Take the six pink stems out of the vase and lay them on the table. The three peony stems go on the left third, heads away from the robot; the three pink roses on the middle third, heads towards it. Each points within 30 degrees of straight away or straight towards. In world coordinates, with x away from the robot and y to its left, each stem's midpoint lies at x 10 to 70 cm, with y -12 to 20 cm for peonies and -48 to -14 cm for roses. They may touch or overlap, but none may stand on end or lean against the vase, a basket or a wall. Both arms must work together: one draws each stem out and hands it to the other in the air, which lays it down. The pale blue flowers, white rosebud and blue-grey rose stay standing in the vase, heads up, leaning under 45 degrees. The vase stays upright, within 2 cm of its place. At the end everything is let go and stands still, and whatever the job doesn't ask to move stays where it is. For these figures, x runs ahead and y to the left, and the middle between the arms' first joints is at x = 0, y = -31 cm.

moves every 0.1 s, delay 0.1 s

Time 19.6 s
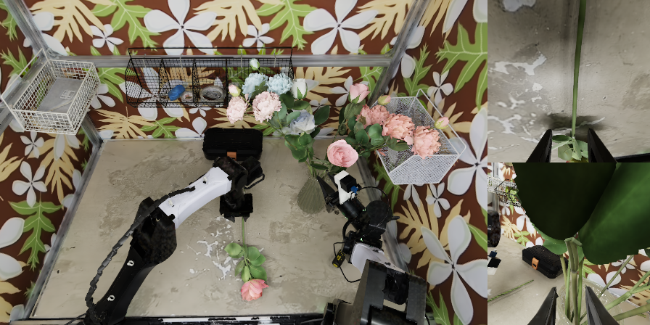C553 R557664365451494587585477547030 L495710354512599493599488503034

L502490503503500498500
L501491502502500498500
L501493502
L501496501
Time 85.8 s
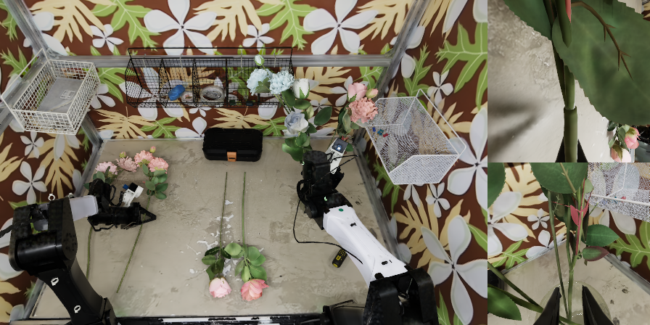C553 R561662378545535582584513447023 L421719360574560529565424491000

L502503503
L503503502
L503503501
L503503500
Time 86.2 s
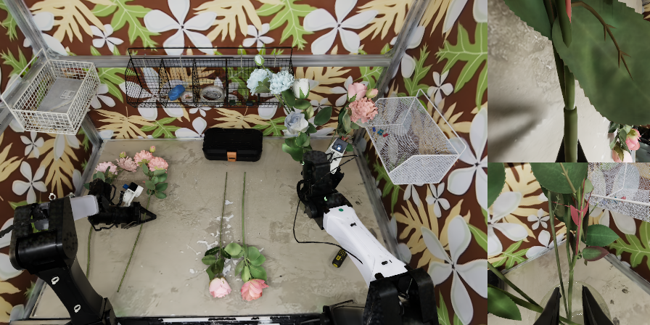C553 R561662378545535582584513447023 L421719361574561529565425491000

L502503500
L500502500
L500502499
hold
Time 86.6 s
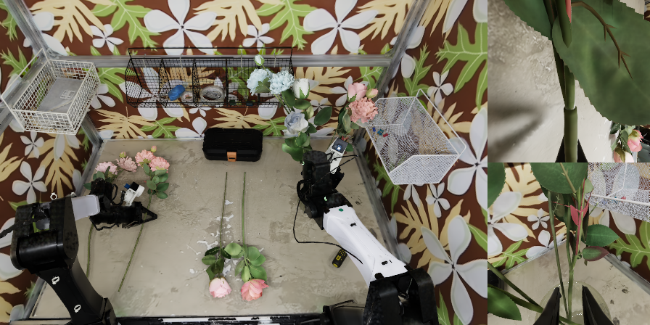C553 R561662378545535582584513447023 L422719361573562529566426491000

hold
hold
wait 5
R506503507 L500500499500501500536
R511506514 L501499499500501500536
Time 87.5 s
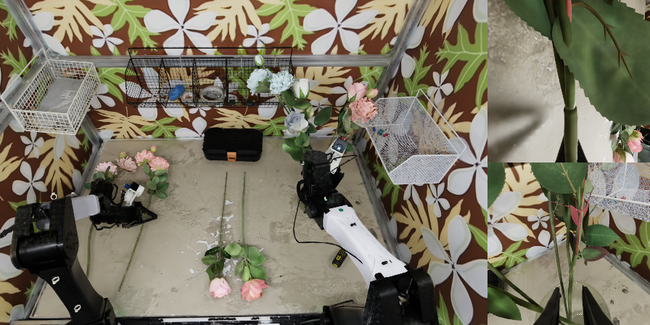C553 R562662378546536582584514447023 L422719361573562529566426491011

R514509521 L499500499500500506524
R512512526 L498500499500500512500
R507510525 L494502499500500523500
R505506523 L490500500501499532500
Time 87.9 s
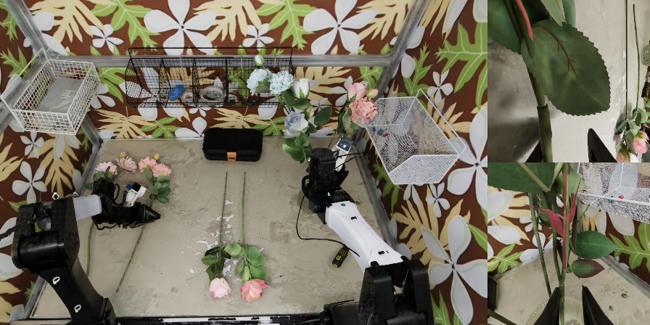C553 R568666383547537580583513445023 L422722361568568527572431491035

R502502519 L485497501501498538500
R501502516 L481497501501497541500
R500503512 L479493499499495537500
R500504509 L478486499499494532500
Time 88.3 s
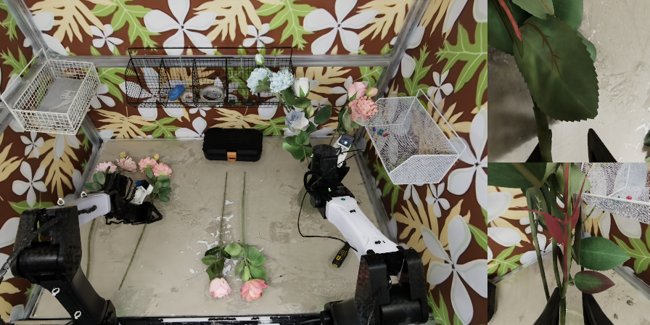C553 R568666386546536581583515447023 L422722360541587526591461487035

R499503508 L479470501500494523500
R500503507 L481457504502495517500
R499504507 L485454503502496511500
R499504506 L489457500501496507500
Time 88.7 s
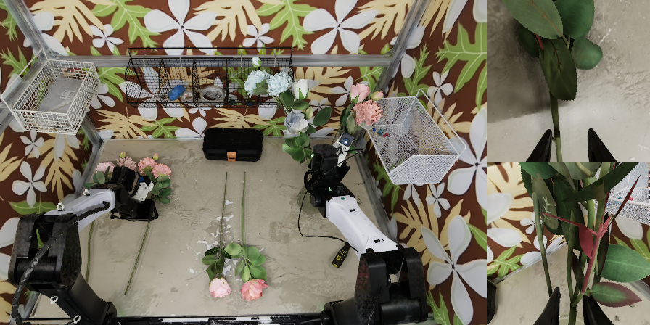C553 R569666387546535581583515447023 L418714362524593527597478489035

R499504505 L493472496499497504500
R499502503 L495482495499497503500
R499500502 L496488495499498502500
L496488498501498502500
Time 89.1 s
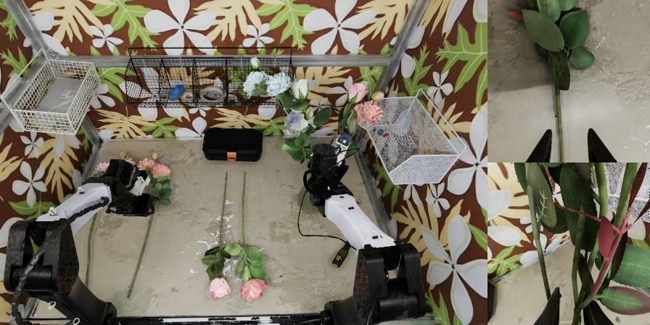C553 R568667388546536581584513447023 L417711361522594525597480490035

L496487500502498502500
L496487501503498502500
L497488502503498502500
L498491503
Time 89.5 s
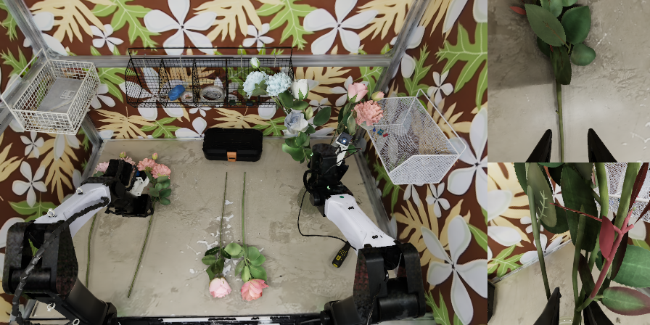C553 R568667388546536582584514447023 L417708360520594526598481491035

L499496502
hold
hold
hold
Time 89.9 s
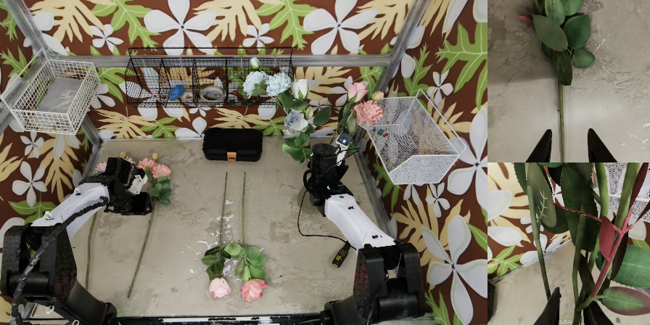C553 R568667388545536582584514447023 L416707361519594527598482492035

R500502499
R500504497
R501505497
R501508495
R501509495
R501510494
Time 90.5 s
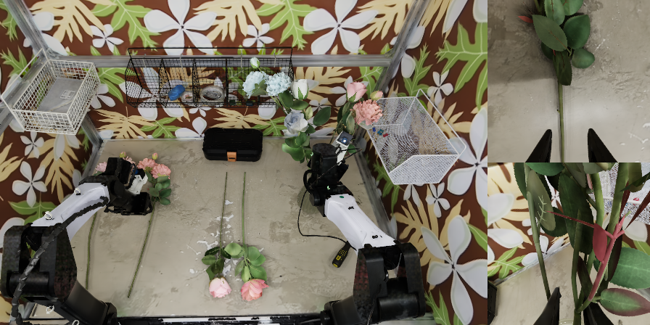C553 R568666389545534582584515448023 L416707361519594527598482492035

R501510494
R501510494497501499500
R501510494497501499500
R501510494497501499500
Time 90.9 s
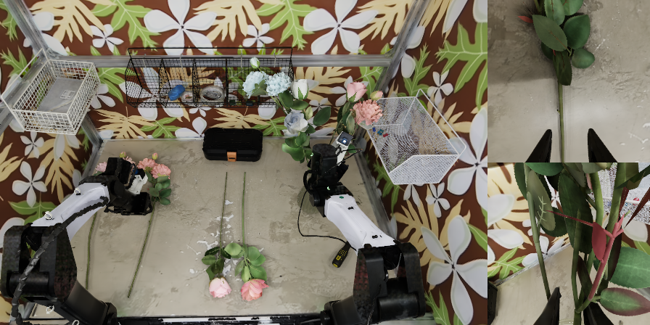C553 R568666388545534582584515448023 L416707361519594527598482492035

R501509495497501499500
R501505496
R501501497
R502500497
